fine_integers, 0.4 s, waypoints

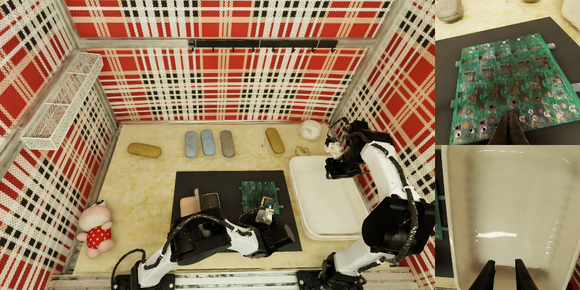R 314 -361 174, 16 2 -99, 9 -100 0, 20. L 242 -109 25, 87 -13 -48, -21 -97 -11, 3. Camera -128 80 895, 64 -3 -77, -2 -100 1
31377,-36076,17436,-31192,-1437,-2484,1953,24243,-10885,2470,26622,-3675,15947,350

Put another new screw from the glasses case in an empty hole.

31380,-36056,17435,-31171,-1449,-2513,1992,24217,-11078,2322,26636,-4289,16035,0
